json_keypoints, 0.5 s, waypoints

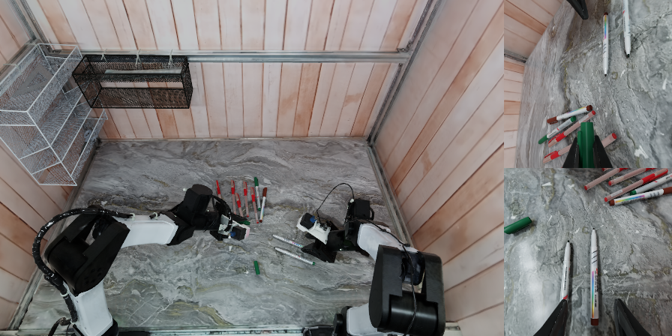R 257 -238 51, 28 64 -72, 91 -42 -1, 45. L 323 -41 72, 25 -81 -52, -69 22 -69, 13. Camera -129 -61 878, 64 -1 -77, -2 -100 0
{"right": {"points": [223.7, -315.1, 136.8, 227.8, -224.9, 51.3, 287.0, -251.9, 50.4]}, "left": {"points": [292.4, 56.9, 135.0, 311.5, -37.2, 61.2, 334.0, -44.6, 83.6]}}

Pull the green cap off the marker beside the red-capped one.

{"right": {"points": [227.4, -317.7, 141.6, 230.0, -227.2, 56.2, 290.5, -254.8, 54.7]}, "left": {"points": [292.7, 56.3, 135.8, 316.1, -39.0, 66.0, 329.9, -43.6, 79.7]}}
